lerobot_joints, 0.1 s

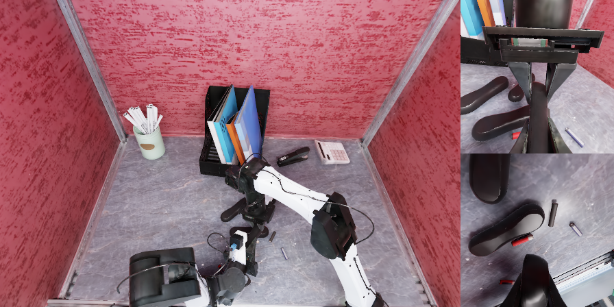R joints 46 129 117 -93 -4 72, 255 -27 103, -23 -15 -96, -43 -87 24, 23. L joints -76 103 18 73 -47 -25, 203 0 107, 87 -47 -14, -43 -86 27, 20. Camera -111 81 910, 65 -1 -76, -1 -100 1
{"right_j1.pos": 45.7, "right_j2.pos": 129.4, "right_j3.pos": 117.1, "right_j4.pos": -92.6, "right_j5.pos": -4.3, "right_j6.pos": 72.4, "right_grip.pos": 23, "left_j1.pos": -76.1, "left_j2.pos": 103.0, "left_j3.pos": 18.1, "left_j4.pos": 72.7, "left_j5.pos": -46.9, "left_j6.pos": -25.1, "left_grip.pos": 21}

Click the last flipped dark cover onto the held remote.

{"right_j1.pos": 45.7, "right_j2.pos": 130.0, "right_j3.pos": 117.3, "right_j4.pos": -94.0, "right_j5.pos": -3.7, "right_j6.pos": 72.6, "right_grip.pos": 0, "left_j1.pos": -76.1, "left_j2.pos": 103.0, "left_j3.pos": 17.9, "left_j4.pos": 73.4, "left_j5.pos": -47.2, "left_j6.pos": -24.3, "left_grip.pos": 0}
